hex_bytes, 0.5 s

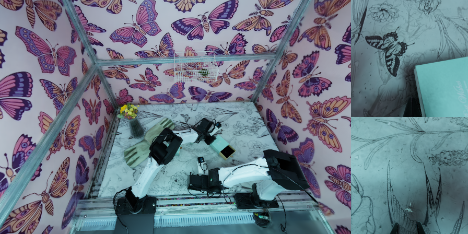R 123 832 273, -8 87 49, 98 -1 17, 22. L 231 841 537, 61 73 32, 47 0 -88, 0. Camera 872, -2 76 65, 100 2 0

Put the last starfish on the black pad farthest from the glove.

8287D28F784F7F57F7C537EB8008158007F27F9FFF
